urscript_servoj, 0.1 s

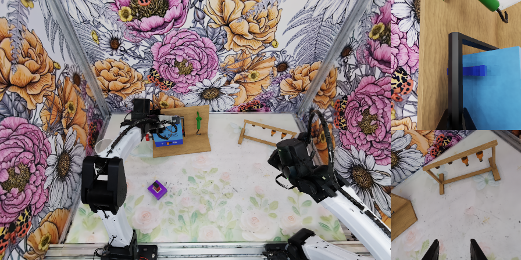R joints 29 56 59 -48 29 52, 274 -244 258, 78 -12 -61, -41 -84 -36, 31. L joints -5 105 83 -16 21 80, 509 195 202, 70 -41 -58, -66 -9 -74, 13. Camera -134 67 880, 65 -1 -76, -1 -100 0
servoj([0.5009, 0.9847, 1.0312, -0.8354, 0.4984, 0.9102]) # right
rq_move(169) # right
servoj([-0.0947, 1.8339, 1.4516, -0.2824, 0.3586, 1.4040]) # left
rq_move(219) # left

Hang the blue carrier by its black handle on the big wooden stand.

servoj([-0.0929, 1.8378, 1.3980, -0.2341, 0.3604, 1.4056]) # left
rq_move(255) # left
